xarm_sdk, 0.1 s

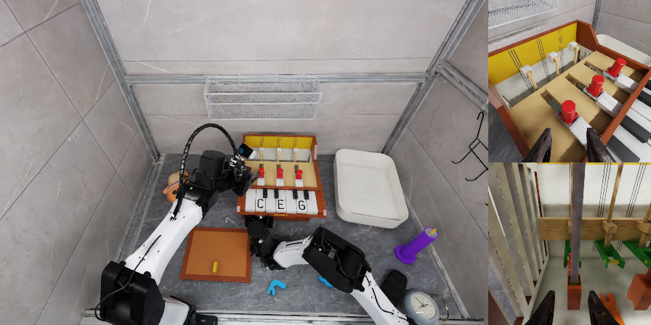R 409 92 86, 100 1 -5, 1 -100 1, 35. L 390 121 290, 65 -63 -42, -69 -72 0, 35. Camera -102 92 877, 67 7 -73, 8 -100 -2
right.set_servo_cartesian([409.5, 92.4, 86.2, 171.7, -87.0, 8.8])
right.set_gripper_position(315)
left.set_servo_cartesian([390.3, 120.9, 290.2, 179.3, -65.2, -43.3])
left.set_gripper_position(320)

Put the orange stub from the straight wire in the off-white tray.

right.set_servo_cartesian([411.1, 93.3, 86.0, 167.8, -87.0, 13.3])
right.set_gripper_position(311)
left.set_servo_cartesian([390.2, 121.0, 289.9, 179.4, -65.2, -43.3])
left.set_gripper_position(328)
